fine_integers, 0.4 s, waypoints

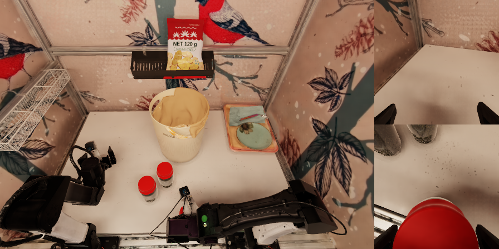R 77 -66 107, 48 16 -86, 35 -93 2, 94. L 361 347 115, 92 31 -22, 31 -95 -4, 94. Camera -127 -40 841, 67 -3 -74, -3 -100 1
7659,-6560,10716,-29131,-5430,-7943,9394,36125,34749,11461,-22723,-3160,-17973,9400

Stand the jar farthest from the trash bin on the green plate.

7938,-6353,9160,-29072,-5391,-7797,5444,36126,34750,11463,-22722,-3160,-17974,9400
